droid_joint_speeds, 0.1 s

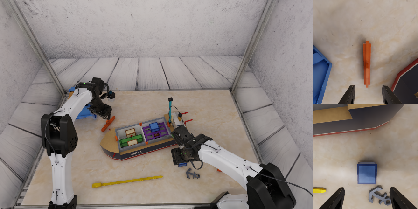R joints 34 75 47 -46 7 23, 228 -176 78, 29 5 -96, 16 -99 0, 71. L joints -9 128 116 -69 4 21, 466 227 95, 15 -8 -99, -50 -87 0, 39. Camera -136 -49 865, 66 -1 -75, -2 -100 -1

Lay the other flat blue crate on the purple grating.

[-0.01, -0.01, 0.00, -0.01, 0.00, -0.01, 0.22, 0.00, 0.00, 0.00, 0.00, 0.00, 0.00, 0.59]
